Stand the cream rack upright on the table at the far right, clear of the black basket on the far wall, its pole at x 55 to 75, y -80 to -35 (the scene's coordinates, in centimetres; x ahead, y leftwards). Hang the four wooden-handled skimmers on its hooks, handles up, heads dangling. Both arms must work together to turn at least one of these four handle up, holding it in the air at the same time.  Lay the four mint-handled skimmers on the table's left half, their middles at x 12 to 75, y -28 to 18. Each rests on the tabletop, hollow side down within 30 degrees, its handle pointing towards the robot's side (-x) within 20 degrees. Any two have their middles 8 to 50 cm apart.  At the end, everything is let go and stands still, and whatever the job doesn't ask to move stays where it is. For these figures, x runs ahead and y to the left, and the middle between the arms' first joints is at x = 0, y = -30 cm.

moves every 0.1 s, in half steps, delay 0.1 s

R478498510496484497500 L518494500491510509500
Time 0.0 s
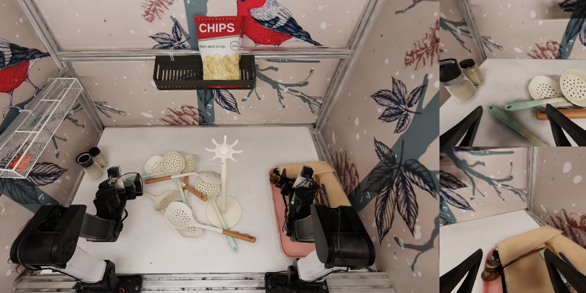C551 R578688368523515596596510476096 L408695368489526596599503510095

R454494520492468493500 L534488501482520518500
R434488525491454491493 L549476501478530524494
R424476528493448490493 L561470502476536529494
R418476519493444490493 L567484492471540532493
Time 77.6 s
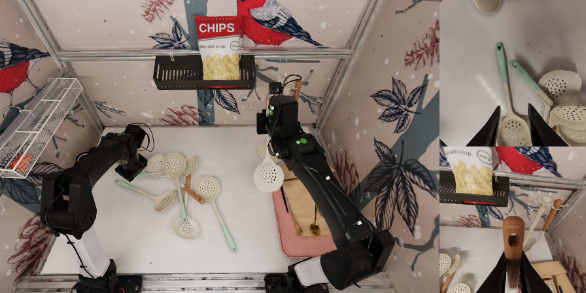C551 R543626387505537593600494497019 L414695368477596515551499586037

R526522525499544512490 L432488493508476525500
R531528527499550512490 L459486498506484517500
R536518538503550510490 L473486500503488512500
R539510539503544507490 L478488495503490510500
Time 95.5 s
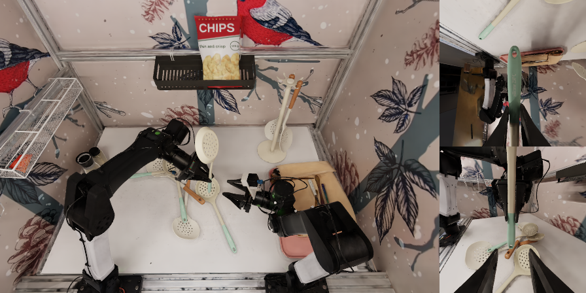C551 R507673343405498532532500595048 L496664346581552473531500595015

hold
L497506499
L499508498
L499508498
L497506499
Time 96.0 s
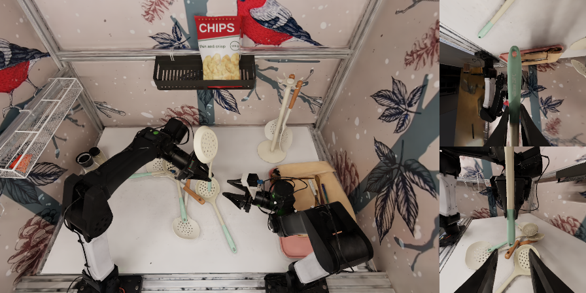C551 R507673343405498532532500595048 L496663346582552474531499595015

L498504501
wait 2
R474500506499500498495
R453500509498500496495
R443500516
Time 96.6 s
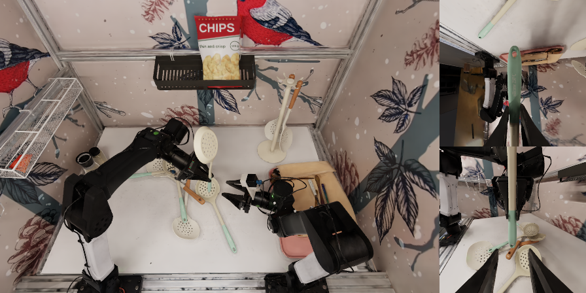C551 R503674341404499528528501596043 L496663346582552474531499595015

R452500530498506496500
R474504533498508496500
R479506530498508496500
R480504527499508498500
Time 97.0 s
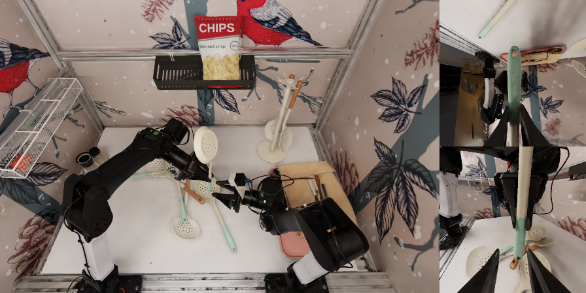C551 R497673343404500528528501596043 L496663346582552474531500595015

R476502525499506498500
R478500524499506498500
R481498525502506499500
R481500525502506499500
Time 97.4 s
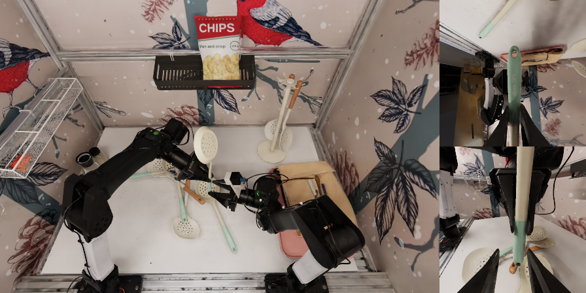C551 R493674344404500528528501596043 L496663345581552473531500595015

R481502525
R484498523
R490496520
R495496518
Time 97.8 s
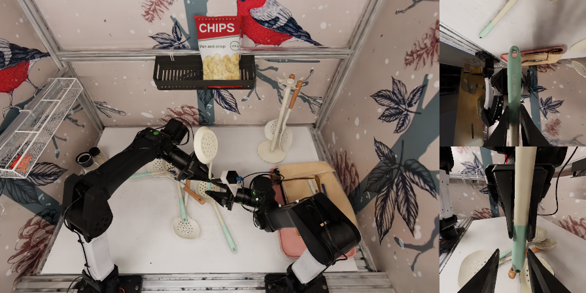C551 R491674345404501529529501596043 L496663345581552473531500595015

R497500517
R496500515
R496500515
R497498512
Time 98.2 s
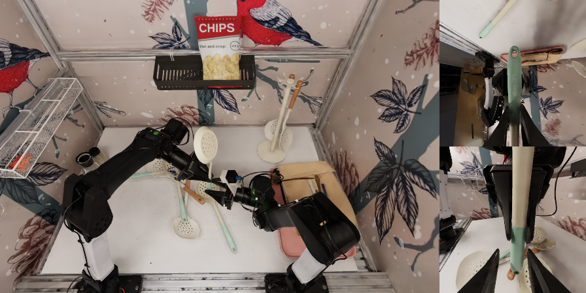C551 R491674346405501530530501595043 L496663345581552473531500595015

R499498507
R500500504
hold
R500500500500500500460
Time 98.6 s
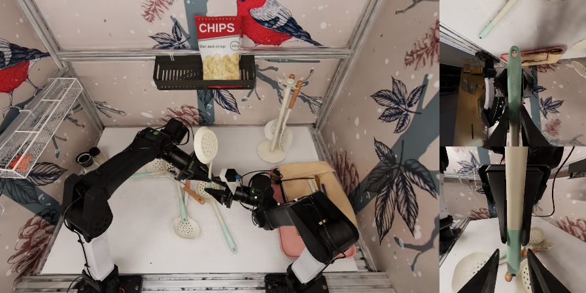C551 R491674347405501531531500595043 L496663346581552474531500595015

R500500500500500500460
R500500500500500500478
R499500498500498500482
R499498498500498500482
